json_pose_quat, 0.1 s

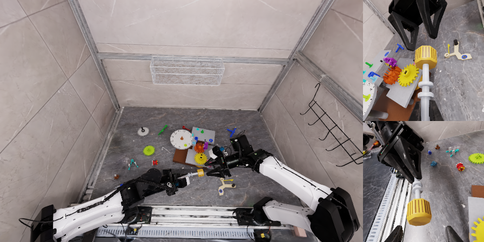R 161 -57 191, -15 89 -43, 97 5 -24, 50. L 131 54 172, 41 -85 -34, -85 -22 -48, 10. Camera -119 83 849, 65 -1 -76, 1 -100 3
{"right": {"position": [0.161, -0.057, 0.191], "rotation": [0.448, -0.628, -0.568, -0.288], "gripper": 0.050}, "left": {"position": [0.131, 0.054, 0.172], "rotation": [0.167, 0.553, -0.603, 0.550], "gripper": 0.010}}

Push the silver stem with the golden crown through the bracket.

{"right": {"position": [0.160, -0.056, 0.192], "rotation": [0.454, -0.624, -0.568, -0.286], "gripper": 0.049}, "left": {"gripper": 0.000}}
